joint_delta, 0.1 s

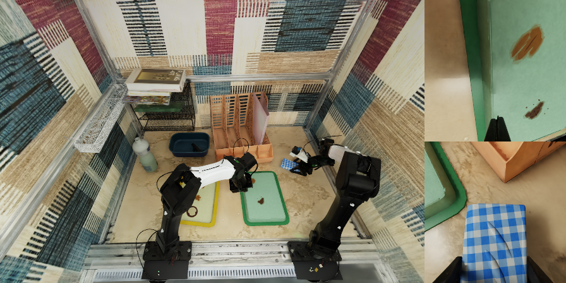R joints -19 112 75 -46 -41 -77, 389 -323 53, 28 59 -76, 88 -48 -5, 60. L joints -51 110 82 -46 10 -53, 246 -40 67, 2 -32 -95, 1 -95 32, 0. Camera -160 91 882, 66 3 -75, 1 -100 -3

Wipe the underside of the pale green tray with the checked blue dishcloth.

R536448498425495446459 L500510454549497496500
